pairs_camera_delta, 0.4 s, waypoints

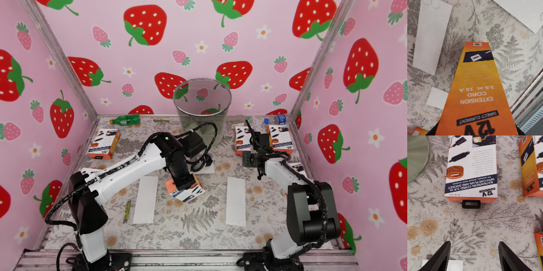R 219 105 932, 1 7 100, 100 3 -2, 61. L -70 171 769, 9 57 81, 43 72 -55, 50. Camera 885, 0 -63 -77

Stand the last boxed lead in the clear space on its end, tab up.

R: position x=+0 y=+0 z=+0 grip=+1 | L: position x=-15 y=+19 z=+5 rotation rx=-5.8 ry=-8.9 rz=+7.3 grip=-12
